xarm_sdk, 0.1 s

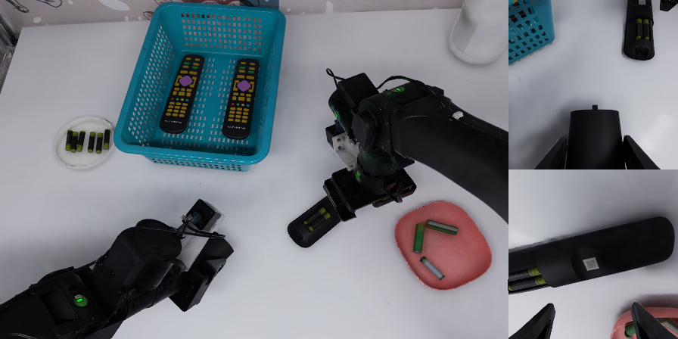R 306 -160 51, -5 -1 -100, 42 -91 -1, 71. L 217 89 60, 53 -45 -71, -65 -76 0, 49. Camera 10 -15 724, 47 4 -88, 3 -100 -3
right.set_servo_cartesian([306.1, -160.0, 51.3, -179.6, 2.7, 24.8])
right.set_gripper_position(699)
left.set_servo_cartesian([217.4, 88.9, 60.2, -179.8, -44.5, -40.7])
left.set_gripper_position(485)

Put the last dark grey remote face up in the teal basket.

right.set_servo_cartesian([337.6, -170.5, 64.1, -180.0, 0.9, -6.0])
right.set_gripper_position(706)
left.set_servo_cartesian([244.6, 20.9, 67.4, -180.8, -47.9, -44.4])
left.set_gripper_position(381)
